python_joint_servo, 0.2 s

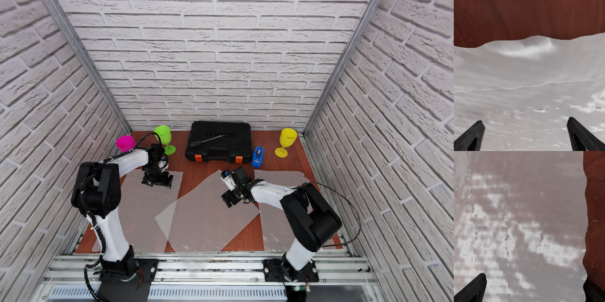R joints 33 99 50 -13 -6 -8, 311 -88 16, 32 33 -89, 67 -75 -4, 93. L joints -5 116 79 -57 0 1, 353 273 16, -7 1 -100, -12 -99 0, 89. Camera -52 -54 805, 63 -1 -78, 0 -100 1
right.servo_j([0.570, 1.735, 0.867, -0.222, -0.106, -0.132])
right.gripper.move(0.093)
left.servo_j([-0.084, 2.030, 1.387, -0.988, -0.004, 0.022])
left.gripper.move(0.089)

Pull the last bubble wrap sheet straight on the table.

right.servo_j([0.579, 1.719, 0.836, -0.226, -0.100, -0.121])
left.servo_j([-0.084, 2.041, 1.379, -0.959, -0.002, 0.021])
left.gripper.move(0.090)
